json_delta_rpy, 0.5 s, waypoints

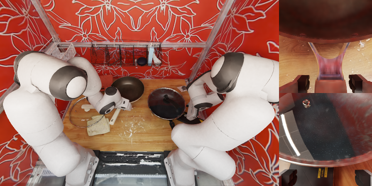R 343 -424 73, 16 37 -91, 92 -40 0, 78. L 359 108 67, 16 -4 -99, -22 -98 0, 54. Camera -121 -51 876, 62 0 -78, 1 -100 0

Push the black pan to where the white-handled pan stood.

{"right": {"position": {"x": -0.2, "y": 0.1, "z": -0.1}, "rotation": {"roll": -0.1, "pitch": 0.0, "yaw": 0.0}}, "left": {"position": {"x": -0.4, "y": 0.0, "z": 0.3}, "rotation": {"roll": 0.0, "pitch": -0.2, "yaw": -0.5}, "grip": 0.00}}
